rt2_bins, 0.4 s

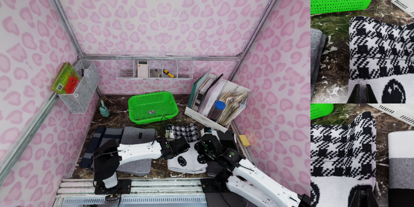R 204 -214 115, 64 11 -76, -1 -99 -15, 9. L 215 -34 123, 63 -15 -76, -5 -99 16, 9. Camera -122 60 882, 65 0 -76, -1 -100 -1

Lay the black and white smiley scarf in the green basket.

0 128 128 128 128 129 129 255 128 128 128 128 128 128 255
